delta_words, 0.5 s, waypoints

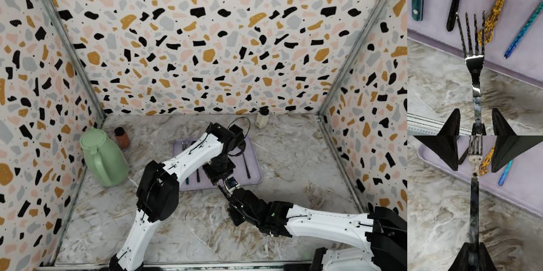R 108 797 334, -33 76 55, 85 -1 53, 11. L 57 767 415, 3 100 -8, 86 1 51, 39. Camera 875, 0 77 64, 100 0 0

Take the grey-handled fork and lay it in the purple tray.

R right 19 up 4 away 79 tipaway 1 cw 13 tipleft 1 close 11 L left 126 up 33 away 40 tipaway 19 cw 18 tipleft 6 open 1
